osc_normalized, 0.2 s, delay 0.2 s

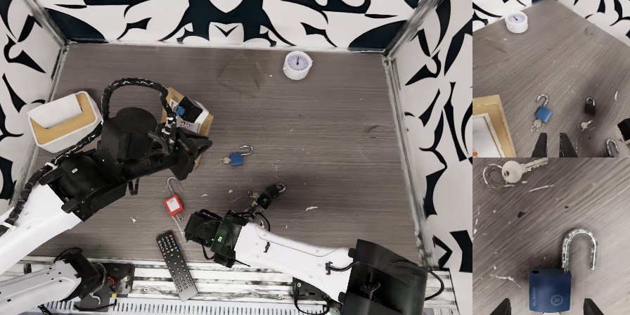R 125 -69 36, 21 -12 -97, -60 -80 -3, 60. L 287 20 245, 49 -66 -56, -74 -66 14, 13. Camera 66 -47 777, 34 0 -94, 3 -100 1

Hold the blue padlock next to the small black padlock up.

[0.001, 0.000, -0.003, 0.001, -0.003, -0.008, -0.28, 0.000, 0.000, 0.000, 0.000, 0.000, 0.000, 0.75]
